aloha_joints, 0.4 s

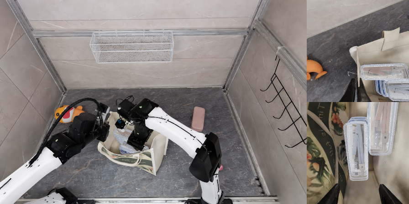R joints 52 110 110 -85 -2 -12, 224 0 195, 3 11 -99, 90 -44 -2, 63. L joints -33 60 52 -30 -13 0, 296 154 235, 76 -23 -60, -38 -91 -13, 3. Camera -130 -61 886, 65 0 -76, 0 -100 -1
[-0.572, 1.041, 0.911, -0.526, -0.229, -0.008, 0.03, 0.912, 1.916, 1.924, -1.475, -0.038, -0.208, 0.68]

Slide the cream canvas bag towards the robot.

[-0.578, 1.038, 0.912, -0.533, -0.225, -0.004, 0.00, 0.915, 1.964, 1.889, -1.478, -0.041, -0.241, 0.67]
